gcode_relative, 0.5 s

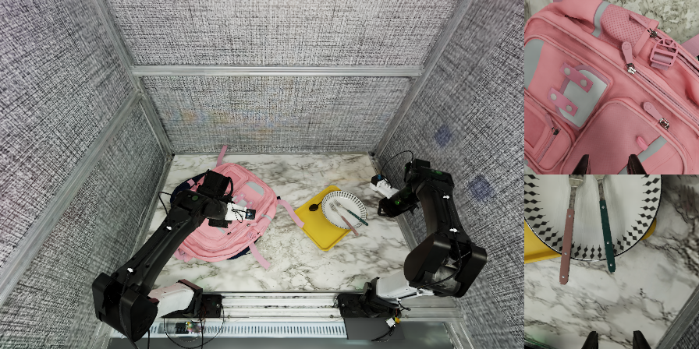R 275 -383 183, 17 9 -98, 42 -91 -1, 24. L 257 175 200, 37 -26 -89, -90 12 -41, 26. Camera -127 65 886, 64 0 -77, 0 -100 0

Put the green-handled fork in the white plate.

M2
